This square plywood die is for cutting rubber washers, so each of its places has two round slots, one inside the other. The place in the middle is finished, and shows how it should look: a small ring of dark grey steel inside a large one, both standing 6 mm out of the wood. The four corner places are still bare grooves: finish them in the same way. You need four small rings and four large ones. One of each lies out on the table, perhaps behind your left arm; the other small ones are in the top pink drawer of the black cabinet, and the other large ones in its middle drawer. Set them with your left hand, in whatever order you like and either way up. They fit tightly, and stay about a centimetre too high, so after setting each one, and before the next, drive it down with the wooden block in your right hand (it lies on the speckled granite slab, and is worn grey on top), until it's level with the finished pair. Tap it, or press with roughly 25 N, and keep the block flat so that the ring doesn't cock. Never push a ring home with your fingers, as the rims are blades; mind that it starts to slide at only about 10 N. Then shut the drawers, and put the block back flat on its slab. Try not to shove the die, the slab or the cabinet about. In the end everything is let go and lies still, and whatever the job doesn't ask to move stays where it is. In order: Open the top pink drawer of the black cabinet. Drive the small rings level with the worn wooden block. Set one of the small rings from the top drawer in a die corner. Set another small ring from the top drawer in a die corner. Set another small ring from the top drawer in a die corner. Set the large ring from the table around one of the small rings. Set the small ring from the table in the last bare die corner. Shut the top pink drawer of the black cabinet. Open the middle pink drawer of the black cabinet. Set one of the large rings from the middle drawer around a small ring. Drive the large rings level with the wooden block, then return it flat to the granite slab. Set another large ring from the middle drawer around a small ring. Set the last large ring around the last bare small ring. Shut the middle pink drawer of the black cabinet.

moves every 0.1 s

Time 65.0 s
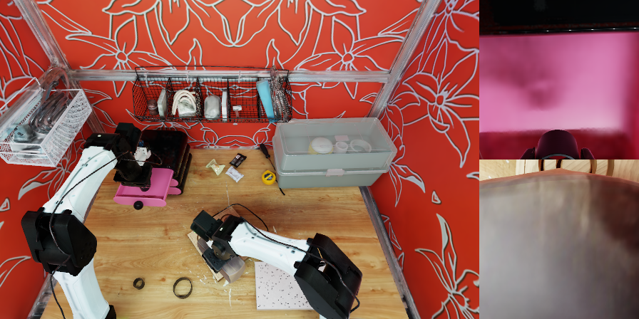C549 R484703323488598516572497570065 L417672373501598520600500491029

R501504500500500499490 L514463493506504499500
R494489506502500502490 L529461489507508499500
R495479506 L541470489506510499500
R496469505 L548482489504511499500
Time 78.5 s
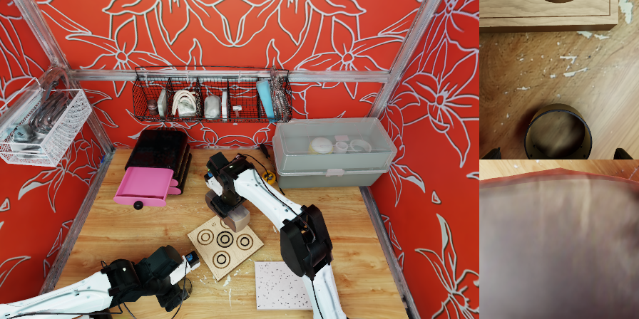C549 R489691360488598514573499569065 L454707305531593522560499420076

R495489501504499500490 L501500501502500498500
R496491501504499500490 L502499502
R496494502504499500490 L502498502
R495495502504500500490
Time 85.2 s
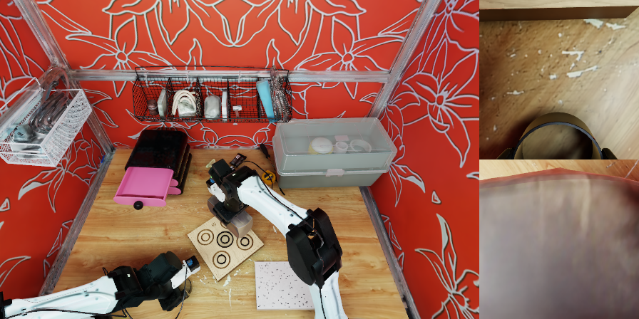C549 R492692354488598515573498569065 L454715305532592524560500420057

R536489477501505501490 L501475500
R535494480502505502490 L502465501
R535499481502505502490 L515462511
R533502482502505502490 L525468518
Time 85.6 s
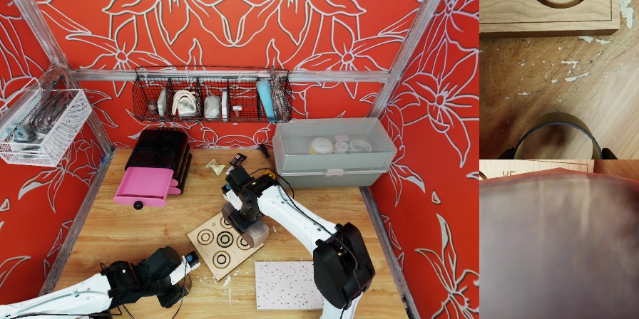C549 R505689345489598516576498565065 L456707306532591524560500420057

R531503482502504502490 L530475522
R530503482502504502490 L533481526
R529502483502504502490 L537483528
R529503483502504501490 L539486530
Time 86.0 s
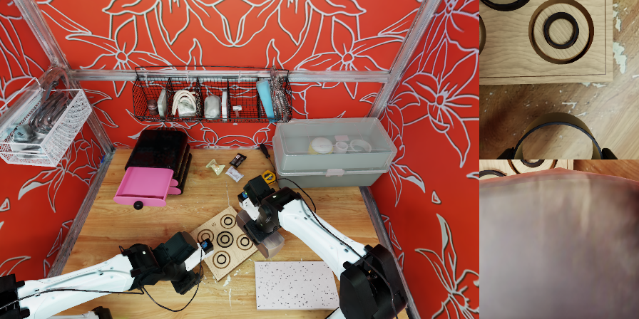C549 R517689337489598518580498561065 L465704313530593522560500420057

R520504489 L531488523502499497500
R521506488500502501490 L533487524503499496500
R525507486500502501490 L536486526503499496500
R530509481499502500490 L541486530503499496500
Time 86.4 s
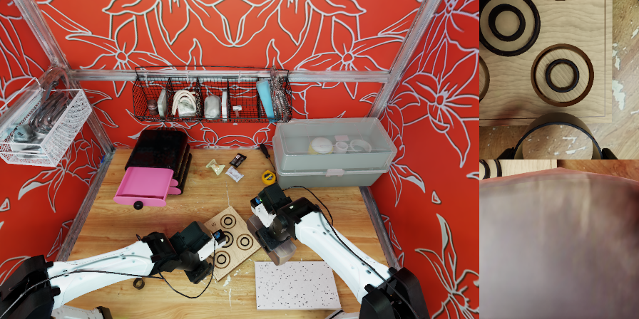C549 R525689332488597521582498557065 L474703320529593522560500420057

R531508478499502500490 L535492525503499496500
R526508481 L525496518503500497500
R521509484498500500490 L518499512503500497500
R516509487497499500490 L517498511503500497500
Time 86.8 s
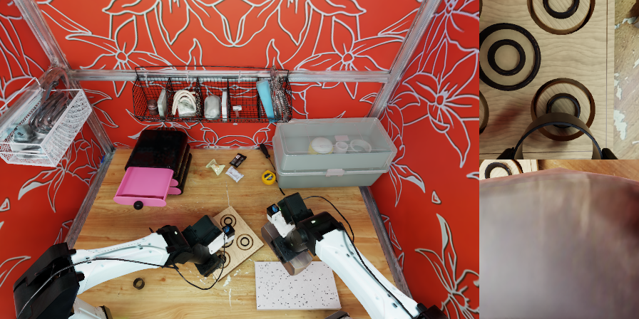C549 R535688325490597524585496553065 L479704324529593521560500420057

R511510489496499500490 L517496511503500496500
R505509493496498501490 L516493511503500496500
R503509495496498501490 L515496509503500496500
R502509495496498501490 L514498508503500496500
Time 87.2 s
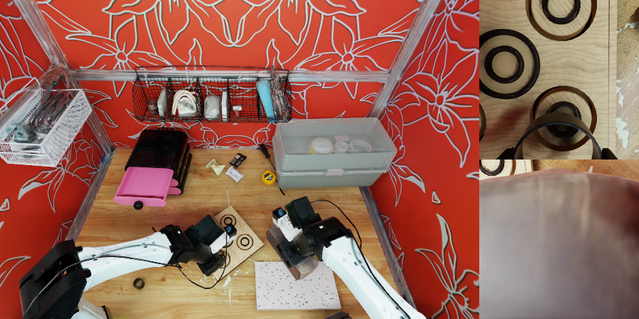C549 R538688322490597524585496552065 L480706325529593522560500420057

R503509495496498501490 L512500508503500496500
R504509494496499501490 L511502507503500497500
R505510494496499501490 L510504505503500497500
R504510493496499501490 L508507504
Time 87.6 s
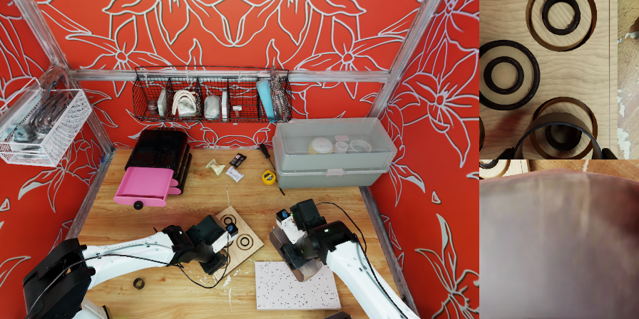C549 R541688321490596524586496551065 L482707326531592523560500420057

R502510495496498501490 L506506503
R499509497496498501490 L506503503
R497509499496498501490 L507500503
R496509500496498501490 L506499503
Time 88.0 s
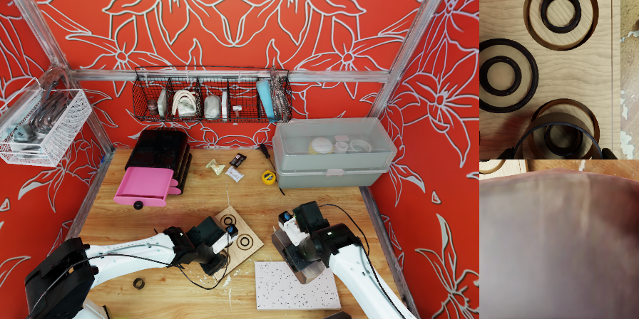C549 R542689320490596524586496551065 L482708326531592523560500420057

R496509500496498501490 L506499503
R496509500496498501490 L505500503
R496508501496498501490 L505500502
R497507502497499501490 L503499502
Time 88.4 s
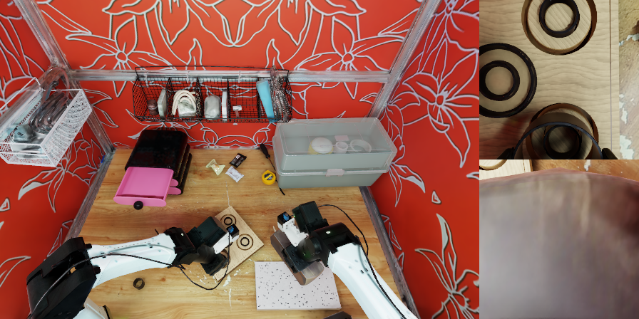C549 R541690319489597521585498552065 L483708326532592524560500420057

R498504502 L502498502
R499501502 L501498502
L501499501
hold
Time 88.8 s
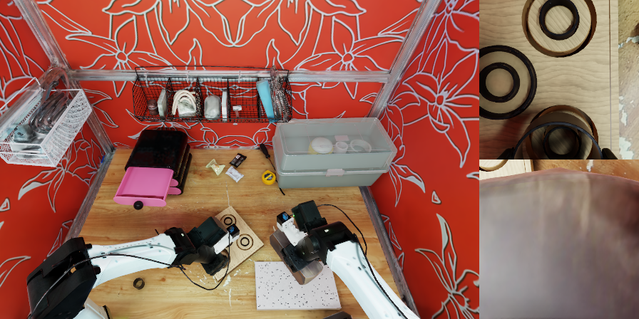C549 R541691320488597521585499553065 L483708326532592524560500420057

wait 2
L502500500
L504502500
L503503499
L503503500
